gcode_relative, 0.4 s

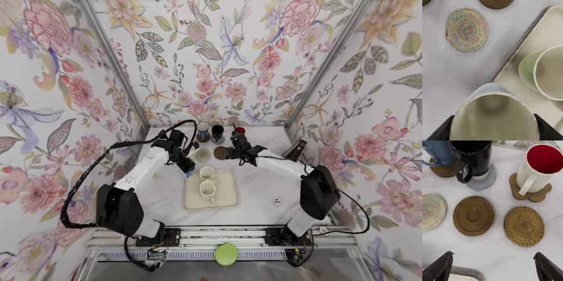R 413 -81 131, 65 11 -75, 19 -98 2, 94. L 320 184 142, 23 -28 -93, -74 -68 2, 81. Camera -62 60 793, 64 0 -77, 0 -100 0

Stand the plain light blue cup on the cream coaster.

T1 G91 G1 X-42.5 Y23.5 Z2.8 A-0.2 B-0.1 C-1.3 S95.4
T2 G91 G1 X27.4 Y-7.9 Z5.5 A-0.3 B0.0 C0.4 S59.9
